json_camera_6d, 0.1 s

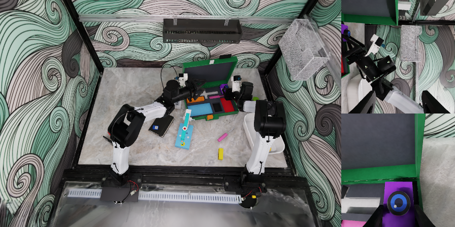R 351 -149 1131, -28 -46 84, 96 -9 27, 40. L 164 -139 904, 91 -37 20, -2 -51 -86, 61. Camera 956, -1 -51 -86
{"right": {"position": [0.351, -0.149, 1.131], "rotation": [0.050, -0.883, -0.467, 0.959, -0.089, 0.270], "gripper": 0.040}, "left": {"position": [0.164, -0.139, 0.904], "rotation": [-0.416, -0.779, 0.469, -0.020, -0.508, -0.861], "gripper": 0.061}}

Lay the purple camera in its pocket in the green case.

{"right": {"position": [0.351, -0.142, 1.140], "rotation": [-0.031, -0.921, -0.388, 0.980, -0.104, 0.169], "gripper": 0.027}, "left": {"position": [0.164, -0.139, 0.903], "rotation": [-0.416, -0.779, 0.468, -0.020, -0.507, -0.862], "gripper": 0.062}}
